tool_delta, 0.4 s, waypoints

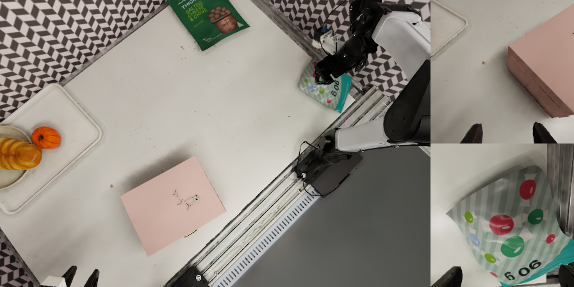R 357 676 346, 0 100 -1, 84 0 54, 80. L -280 556 -182, 11 62 78, 99 0 -13, 43. Camera 752, 1 98 19, 100 -1 0

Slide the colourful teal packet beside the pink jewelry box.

R491515533500499500499 L500500500500500500501
